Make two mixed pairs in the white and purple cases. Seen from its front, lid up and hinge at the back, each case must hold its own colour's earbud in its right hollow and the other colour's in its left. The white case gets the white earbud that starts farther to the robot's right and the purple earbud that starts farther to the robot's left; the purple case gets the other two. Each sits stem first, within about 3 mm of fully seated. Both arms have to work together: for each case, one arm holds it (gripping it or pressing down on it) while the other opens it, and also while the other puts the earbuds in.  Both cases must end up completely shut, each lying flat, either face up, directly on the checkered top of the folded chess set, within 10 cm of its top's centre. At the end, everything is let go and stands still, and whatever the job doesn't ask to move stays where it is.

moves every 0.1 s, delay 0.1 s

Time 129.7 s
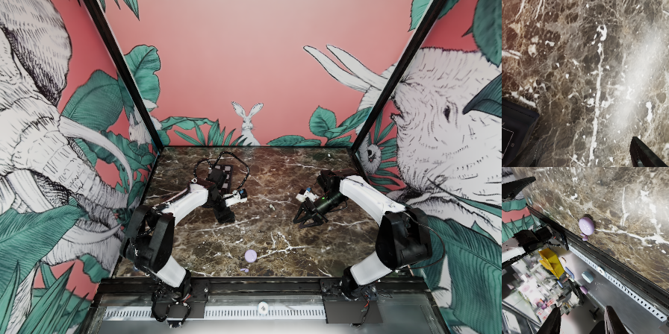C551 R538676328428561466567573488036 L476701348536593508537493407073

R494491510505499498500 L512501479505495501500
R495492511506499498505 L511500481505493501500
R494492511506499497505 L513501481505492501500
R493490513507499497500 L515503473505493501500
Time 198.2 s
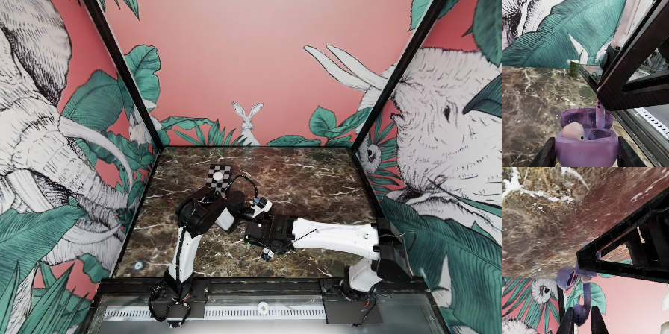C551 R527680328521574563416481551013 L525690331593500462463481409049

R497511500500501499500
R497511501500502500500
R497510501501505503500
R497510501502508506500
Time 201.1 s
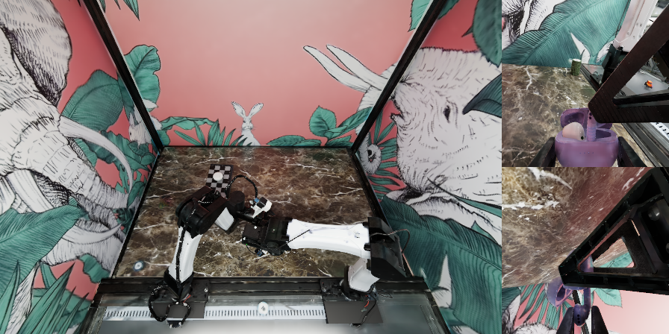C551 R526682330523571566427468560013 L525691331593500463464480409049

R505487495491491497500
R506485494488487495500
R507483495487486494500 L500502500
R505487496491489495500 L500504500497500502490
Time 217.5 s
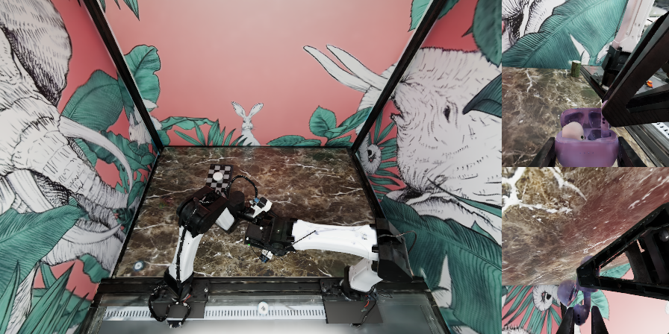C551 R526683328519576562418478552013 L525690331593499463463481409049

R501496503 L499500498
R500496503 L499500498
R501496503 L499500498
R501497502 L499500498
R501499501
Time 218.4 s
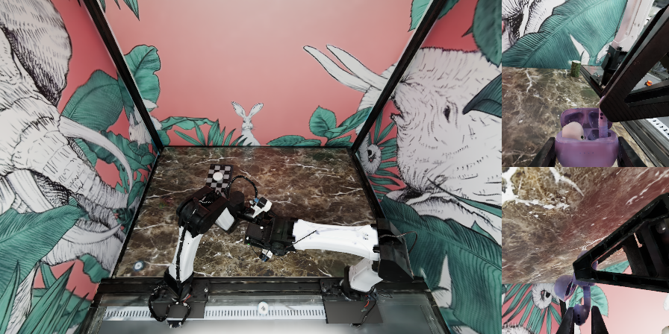C551 R526682328519575564418477552013 L525690331593499463463481409049

R500503500
R500503501
R501504502
R501505503500502501500
R500505503501503503500
R500506503501504504500
R500506503502506506500
R500506503501505505500
R500505503501504504500
R500505503501503503500
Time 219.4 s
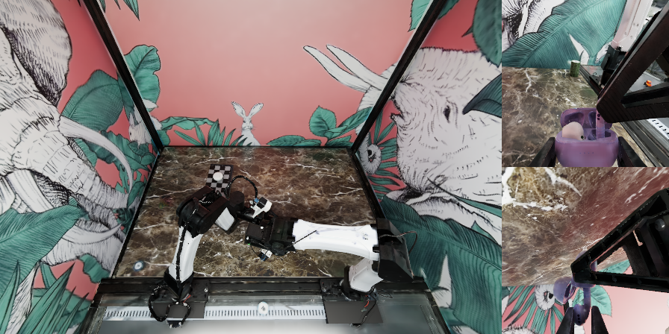C551 R526682328519575564420474554013 L525690331593499462463481409049

R500505502501502503500
R500505502
R500504502
R500503502
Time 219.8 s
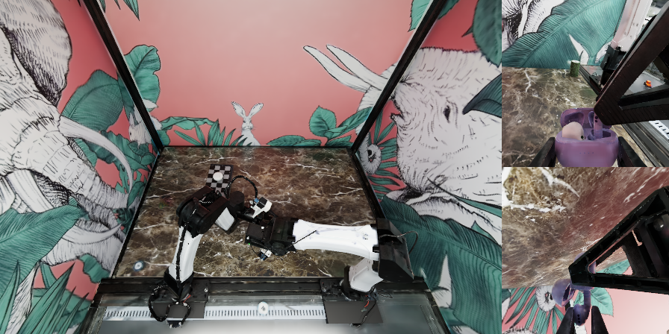C551 R526683329518575564421472555013 L525690331593499462463481409049

R501502501
hold
hold
hold
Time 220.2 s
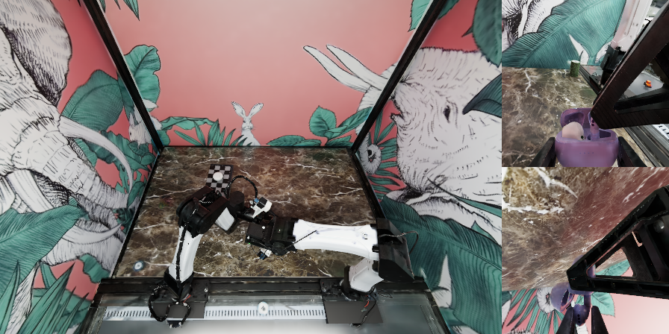C551 R526683329518575564422471555013 L525690331593499462463481409049

hold
R500501500500502501500
R500501501500504502500
R500502501500504503500
R500503500500504503500
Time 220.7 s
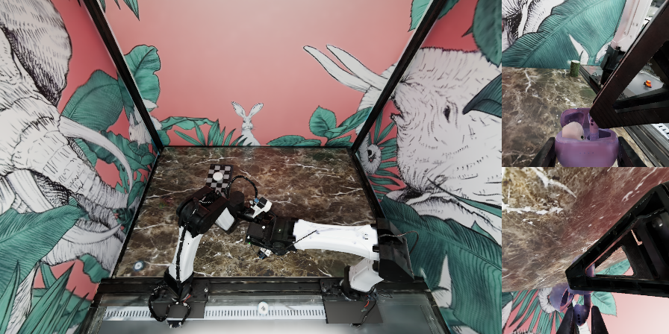C551 R526683329518574564424469557013 L525690331593499462463481409049

R498504499500503502500
R498505499
R497507498
R496509498
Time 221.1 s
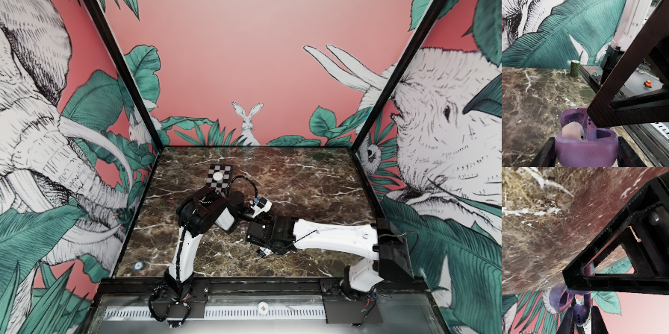C551 R526683330518574564426467559013 L525690331593499462463481409049

R497508498
R497507498
R497507498
R497507498
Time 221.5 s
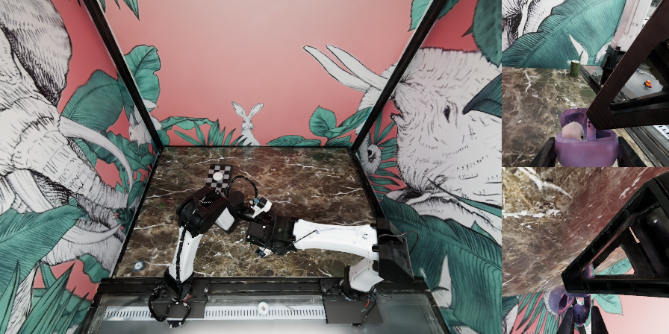C551 R526684330518574564427466559013 L525690331593499462463481409049

R497507498
R498506499
R499504499
R500503499
hold
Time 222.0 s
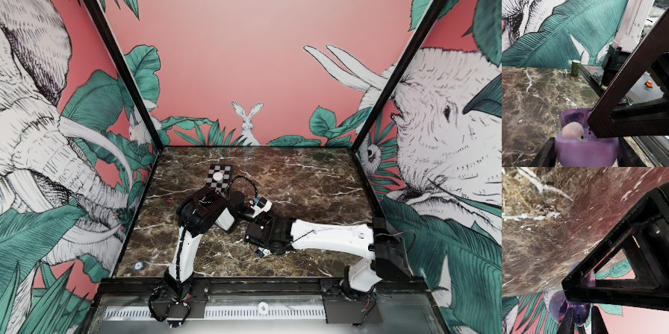C551 R526685330518574564427467560013 L525690331593499463463481409049

hold
hold
R500500499499499499514
R499500499500499499508
R501495500
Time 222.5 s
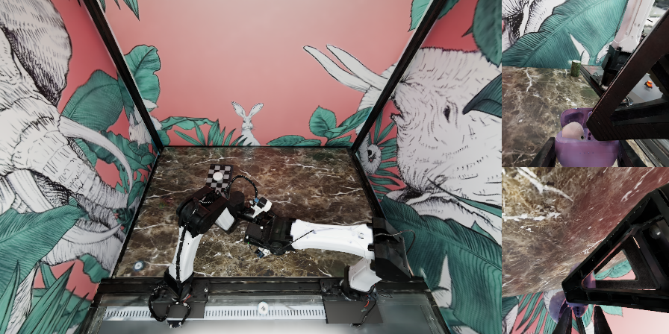C551 R526685330518574564427467559021 L525690331593499463463481409049

R503491500
R508474496501499500500
R513458493502499502500
R520455492508499506500
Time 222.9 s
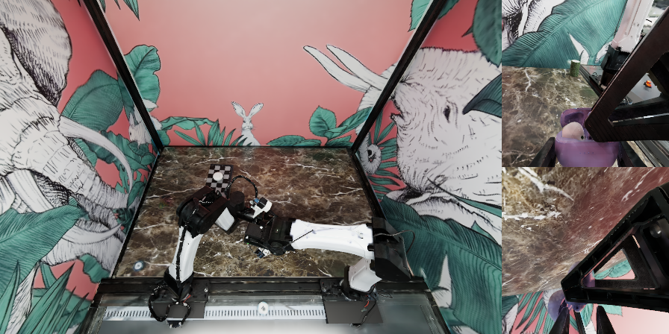C551 R526684329519574564426468559022 L525690331593499462463481409049

R524460494514498511500
R527481497519499513500
R527499500521499514500
R518514503521499515500
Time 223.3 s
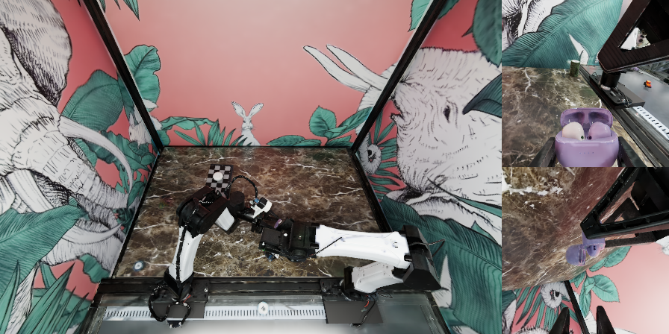C551 R535677326512569571427457553022 L525690331593499462463481409049

R510517505520499517500
R502513506518500518500
R495509506515500517500
R491504506513501516500
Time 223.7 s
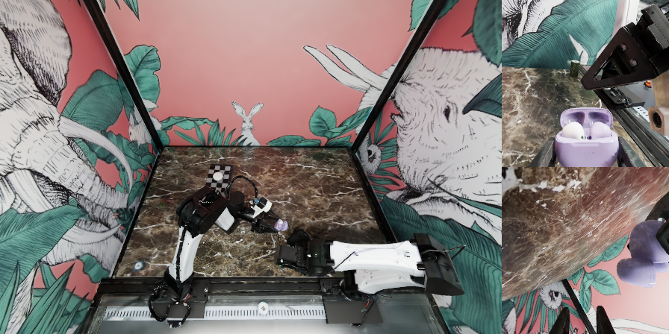C551 R543688325505559580428446544022 L525690331593499462463481409049

R491503506511501514500
R490501505509501512500
R490500505507501510500
R489498504506501509500
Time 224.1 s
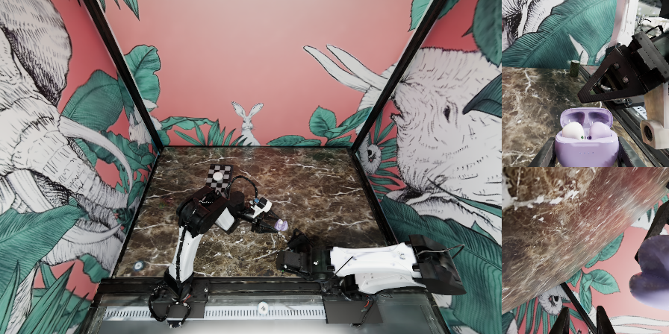C551 R543693325501555584432439541022 L525690331593499462463481409049

R491496504505501507500
R492497503505501506500
R493498503505502505500
R493500503504502505500
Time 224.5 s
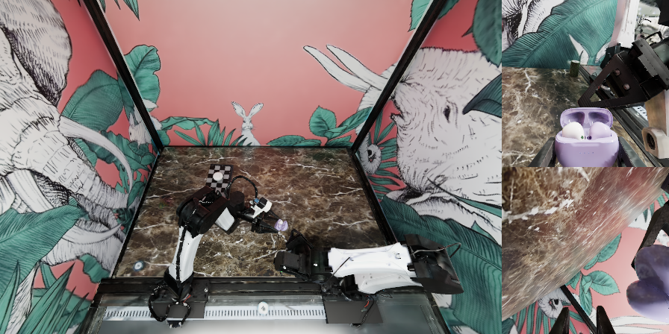C551 R541694326499553585434436539022 L525690331593499462463481409049

R494500503504502505500
R495497503504501505500
R496494503504501505500
R496493503504501505500
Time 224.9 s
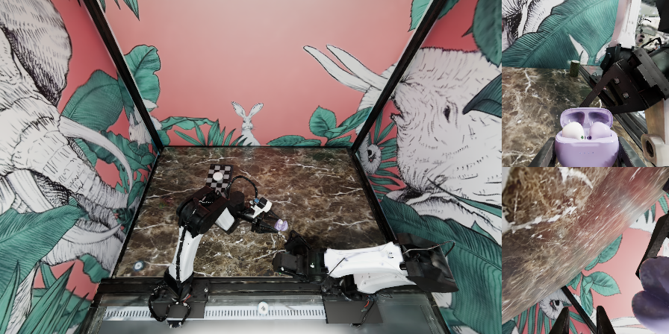C551 R540697326500553585434436540022 L525690331593499462463481409049

R496492503504501504500
R497492503504501504500
R497492503504501504500
R497493502503501503500
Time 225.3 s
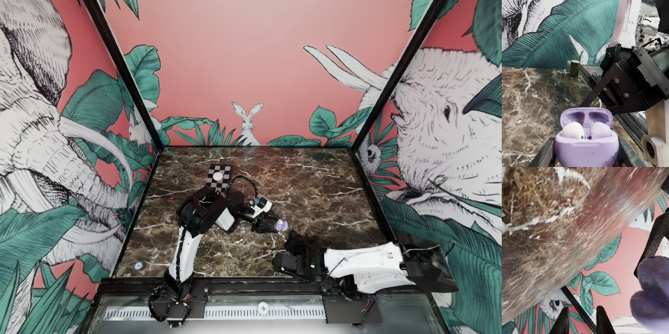C551 R540696326499552585435435539022 L525690331593499462463481409049

R498495501502501503500
R499496501
R499497501
R499497500
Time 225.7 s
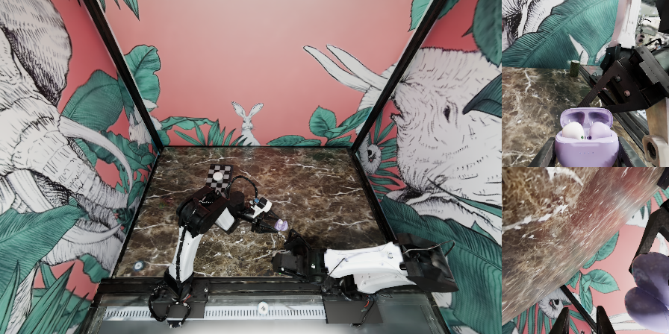C551 R539695326499550587436433538022 L525690331593499462463481409049

R499498500
hold
hold
hold
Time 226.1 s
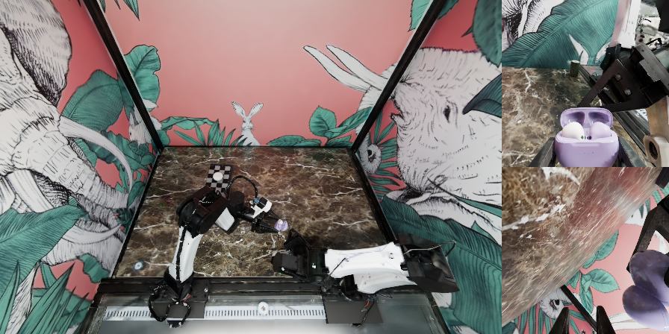C551 R539695326499550587437432538022 L525690331593499462463481409049

R494499502
R490499503498499500500
R487498504
R487498504
R490499504
R493499504
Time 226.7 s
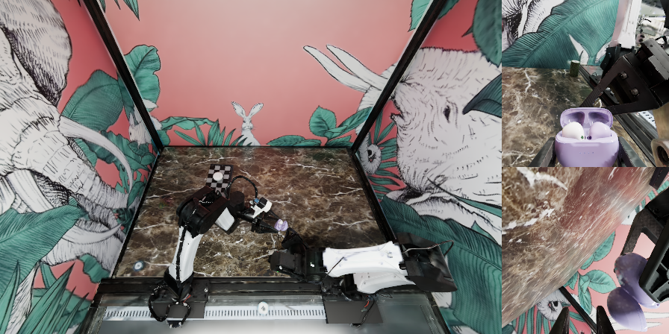C551 R536693327497549587438431538022 L525690331593499462463481409049

R495498503498499498500
R496497502498499498500
R496496502497499498500
R495494503
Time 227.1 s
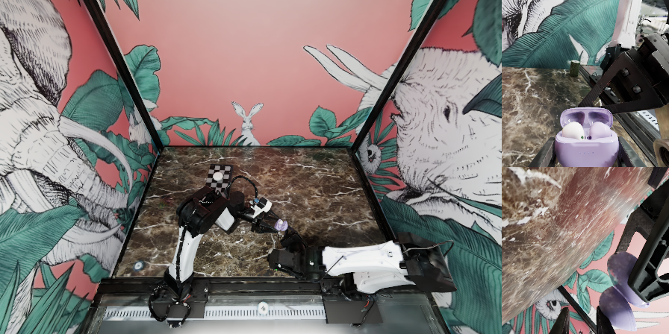C551 R536692328498549587438431537022 L525690331593499462463481409049

R494493503
R493492503
R494495502
R494497502
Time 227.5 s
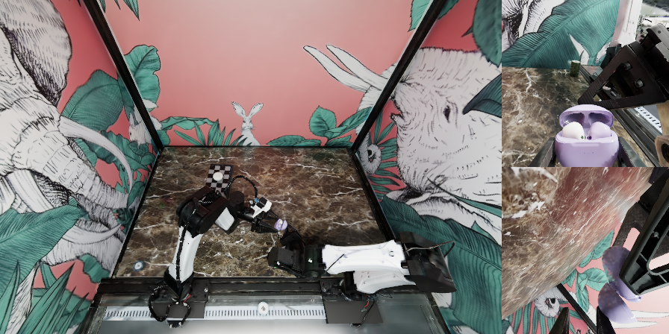C551 R535690328499550587437433538022 L525690331593499463463481409049

R494499501
R495500501
R495500501
R495500501
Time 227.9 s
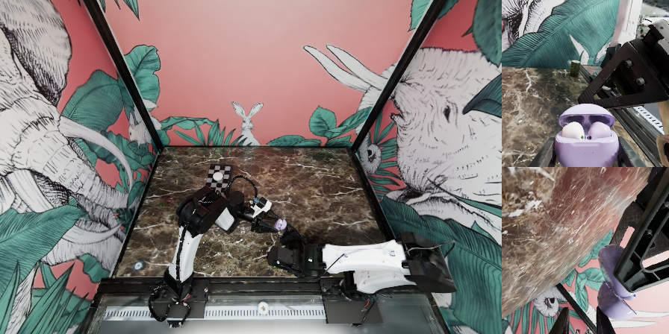C551 R535689329499550587437433538022 L525690331593499463463481409049

R495500500
R496500500
R498500500
hold
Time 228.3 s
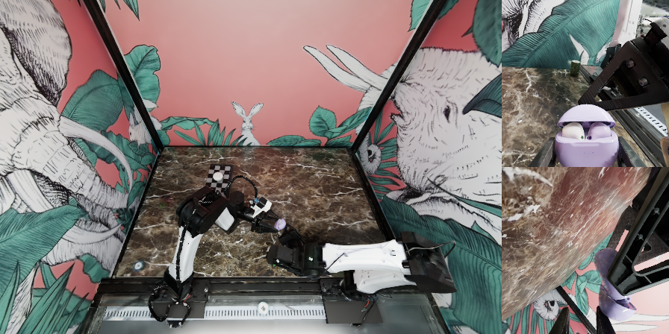C551 R534689329498551586437433539022 L525690331593499463463481409049

hold
hold
hold
hold
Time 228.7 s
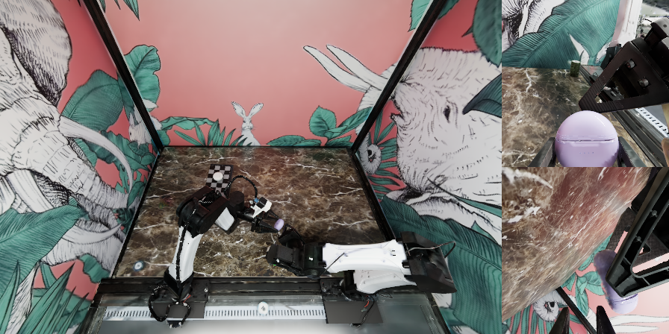C551 R534689329497552586437433539022 L525690331593499463463481409049

hold
hold
R510495491 L488502509502498506490
R520489483 L477504519503496512490
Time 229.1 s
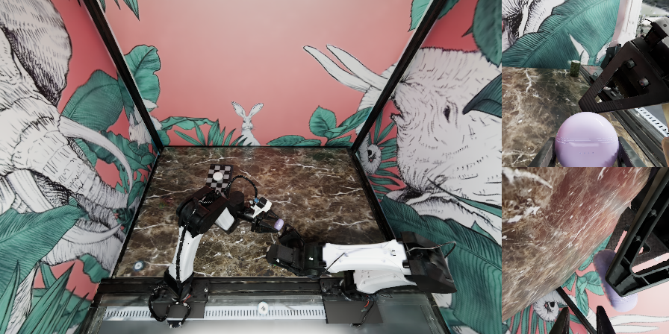C551 R534689329498552586437433539022 L525690331593500463463481409049

R524487480 L473503521503495514490
R520492486 L467508522502495517490
R515499494502502496500 L464519518498495521490
R509501499503502496500 L465524513496496521490
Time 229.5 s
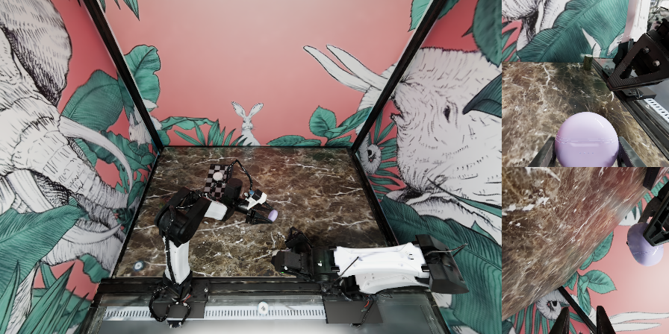C551 R538686324495553585438432539022 L518687340595511470471485405049

R505500500503501497500 L460522515497494522490
R504500500503501498500 L457517515498494522490
R504500500503501498500 L463513509498496519490
R503501500502501498500 L463511508499497519490
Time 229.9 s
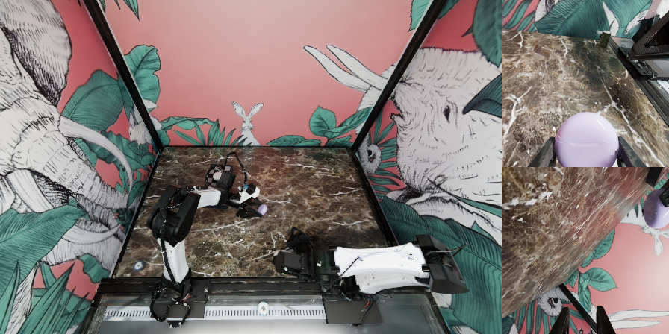C551 R539685324497552585438432539022 L508691349593529478483481403049

R503502500 L463510510499497520490
R502502500 L466508510499497518490
L464508513499496518490
L463510513498495519490
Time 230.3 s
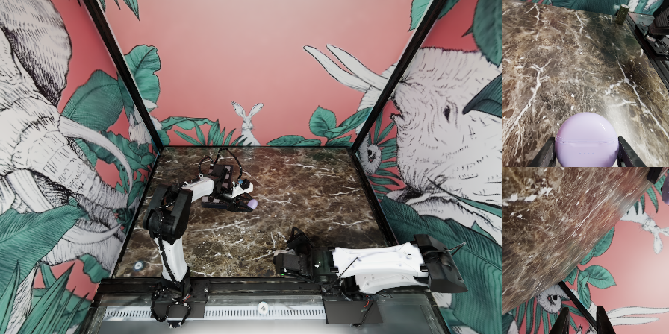C551 R540685324498551586437432539022 L499692355589543484491482402049

L467509512497495517490
L465509514497495518490
L464511515497495519490
L467511514497495517490
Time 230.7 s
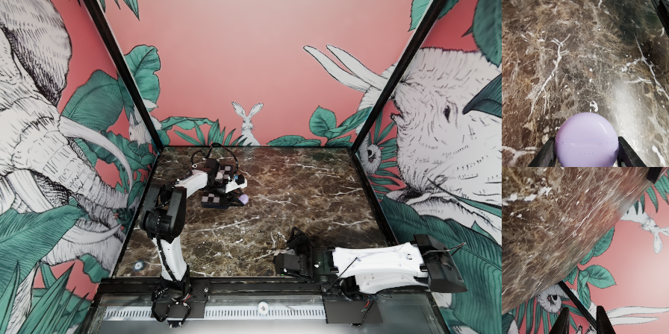C551 R540685324498551586437432538022 L489693361581558492501485401049

L464514515496494518490
L462516515496494519490
L466515513495495517490
L465515515496494518490
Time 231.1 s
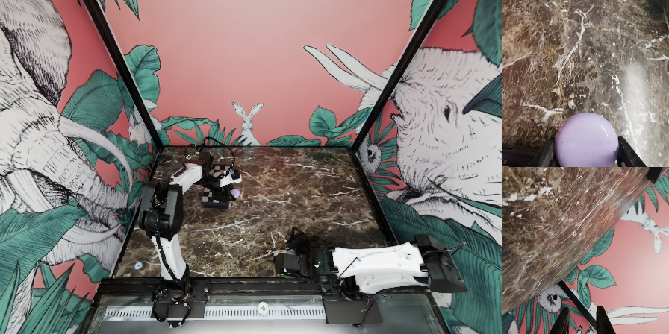C551 R540685324498551586437432538022 L477694370569572500511490401049

L463515516496494518490
L466514514496494517490
L464515515496494517490
L464515514496494517490
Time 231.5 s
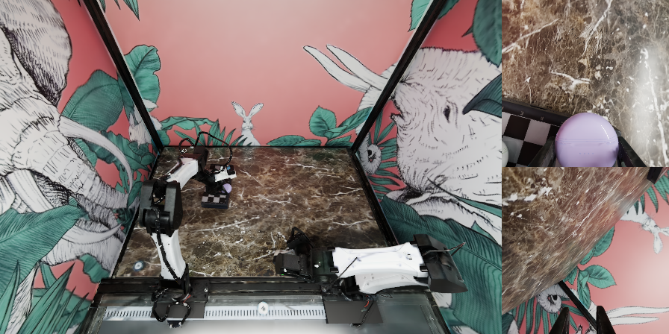C551 R540685324498551586437432538022 L468695377556582507519495402049

L466514513496494516490
L471518510495495514490
L477520505495496511490
L481521503494496509490
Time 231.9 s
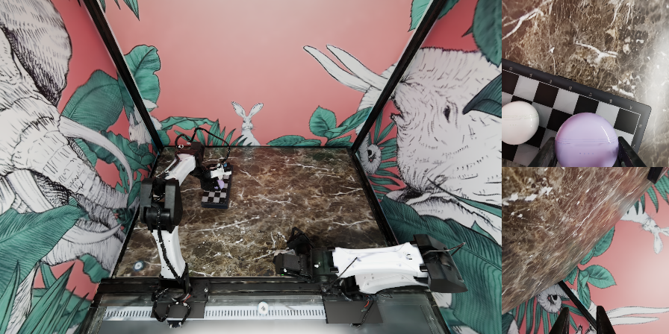C551 R540686324498551586437432538022 L459697383543589512525501403049

L486518500494497506490
L490517499495498504490
L494516498496498502490
L496517498496499501490
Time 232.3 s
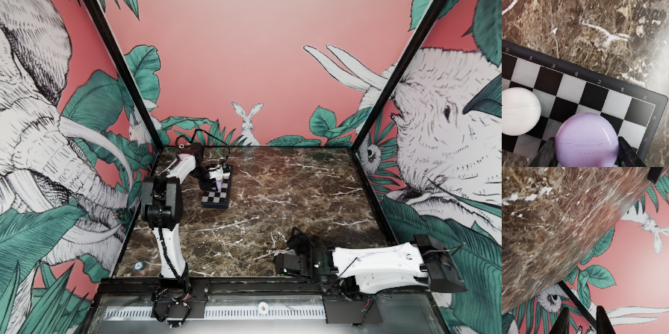C551 R540686324498551586437432538022 L455700384537592511527501404049

L497520496495499500490
L497523494494499500490
L497525493494499500490
L497522493494499500490
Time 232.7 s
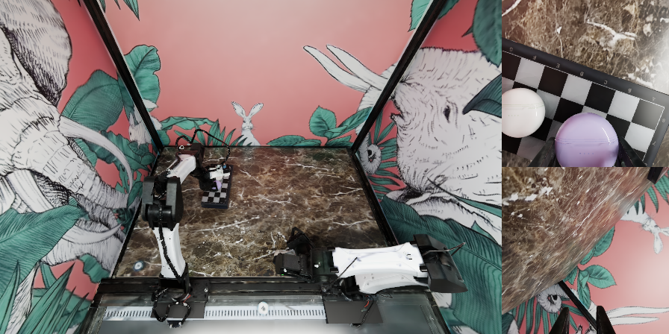C551 R540686324498551586437432538022 L455702385537592513527503404049

L497518493494499500490
L497514493494499500490
L497514493494499500490
L497514493494499500490
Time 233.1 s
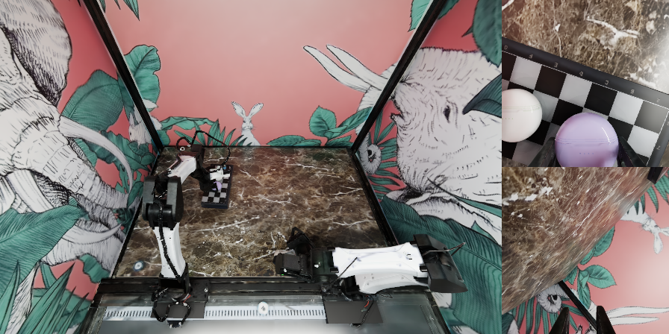C551 R540686324498551586437432538022 L455703386537592513527503404049

L497514492494499500490
L497512493494499500490
L498508494496499500490
L500503495
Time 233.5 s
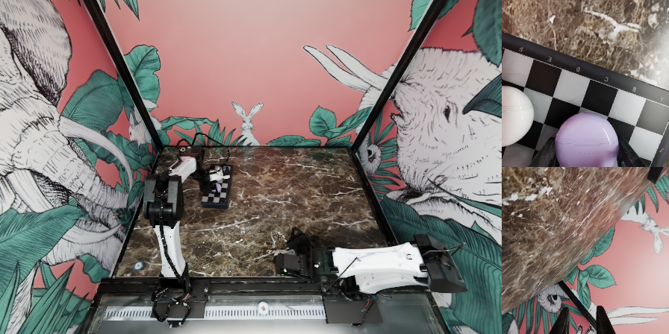C551 R540686324498551586437432538022 L454707385537593510528499404049

L501500496
L501499498
L501498499
L501498500
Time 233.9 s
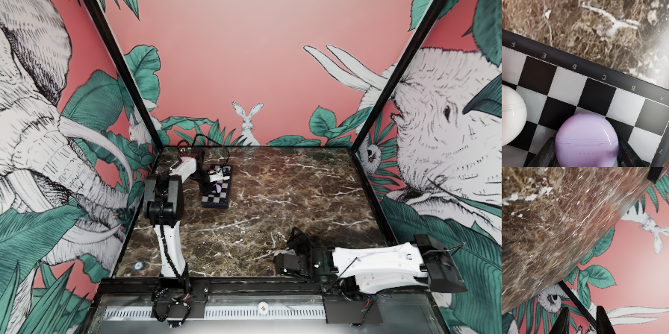C551 R540686324498551586437432539022 L454708384537593509528498404049

L501498500
L501498500
L501498500
L501498501
L501498500
L501498500
L500498500
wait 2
L500498500
L500498501
L501498501
L500499501
L500499501
L500499501500500500525
L500500500500500500525
L500500500500500500523
hold
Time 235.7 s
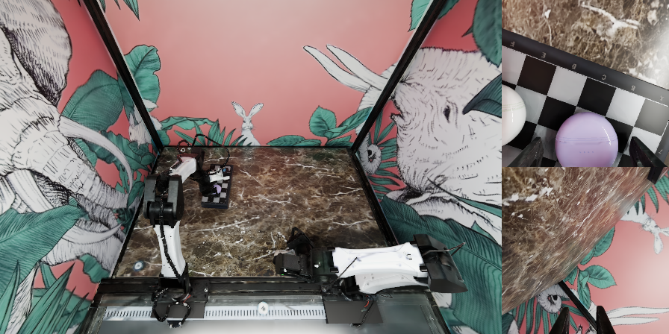C551 R540686324498551586437432539022 L454708384537593509528498404072

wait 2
L498489500
L497479499
L495469500
L494463502
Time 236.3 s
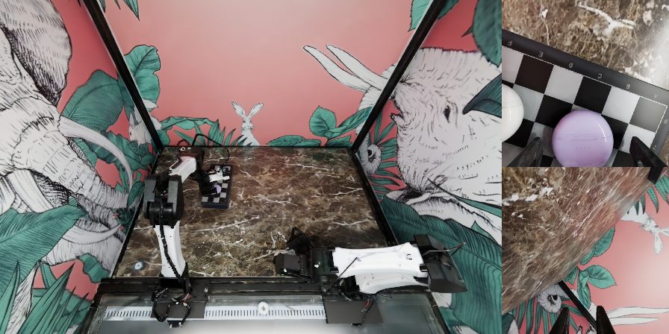C551 R540686324498551586437432539022 L454706383536593507528496404073

L492461498
L490463493
L487461481
L484457472
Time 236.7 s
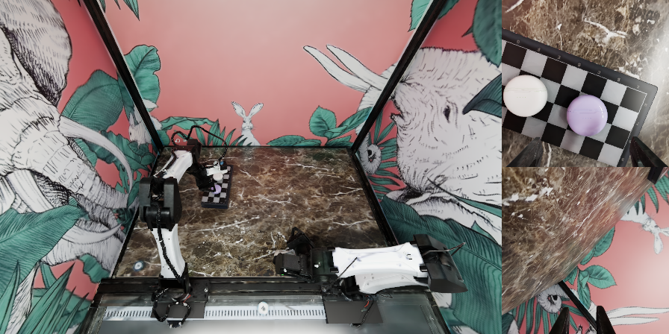C551 R540686324498551586437432539022 L453696384536593510529499404073

L488467476
L493480485
L498495493
L500503498
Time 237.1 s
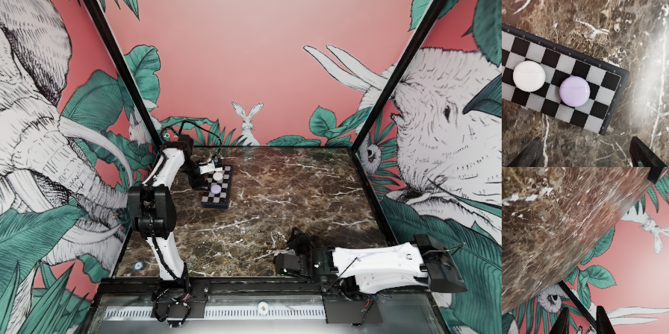C551 R540686324498551586437432539022 L449684377536593511530499404073

L500503500
L499503501
L500503502
L500502502
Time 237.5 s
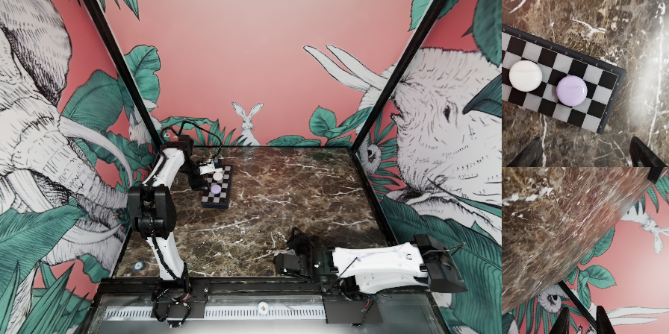C551 R540686324498551586437432539022 L449684376536593510529499404073

L500503502
L500503501
L500503501
hold
